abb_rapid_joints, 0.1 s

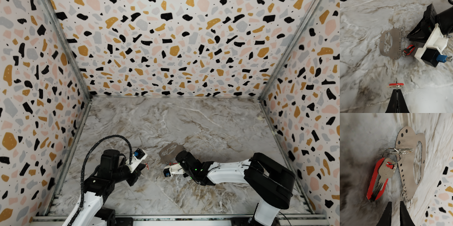R joints 55 103 46 7 23 -66, 289 -5 23, 66 26 -71, 65 28 71, 12. L joints -12 43 22 -22 32 25, 214 172 112, 50 -64 -58, -78 -63 2, 2. Camera -115 75 875, 64 -2 -77, -1 -100 2
T_ROB_R: MoveAbsJ [54.6,103.4,46.2,7.1,22.5,-66.3], vmax, fine, tool0;
T_ROB_R: g_MoveTo 12.2;
T_ROB_L: MoveAbsJ [-12.0,43.4,21.6,-21.7,31.7,25.2], vmax, fine, tool0;
T_ROB_L: g_MoveTo 2.0;

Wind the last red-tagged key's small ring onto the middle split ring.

T_ROB_R: MoveAbsJ [54.4,103.5,45.8,10.6,23.4,-67.4], vmax, fine, tool0;
T_ROB_R: g_MoveTo 11.0;
T_ROB_L: g_MoveTo 0.0;
